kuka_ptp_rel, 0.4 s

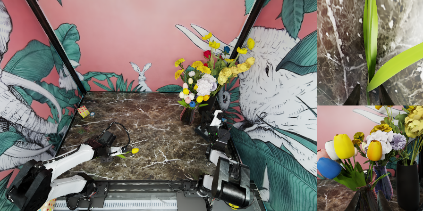R joints -19 73 16 65 -30 18, 353 -338 242, 97 18 13, 21 -95 -23, 25. L joints -26 69 29 -37 -7 53, 188 227 25, 24 0 -97, -96 -17 -23, 28. Camera -118 -53 882, 63 -2 -77, 0 -100 2

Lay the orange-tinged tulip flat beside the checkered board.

R: PTP_REL {A1 4.52, A2 5.59, A3 5.18, A4 -0.90, A5 5.95, A6 -0.07}
R: GRIP(23.3)
L: PTP_REL {A1 -1.20, A2 -10.30, A3 5.94, A4 -13.59, A5 0.39, A6 -3.62}
L: GRIP(28.0)
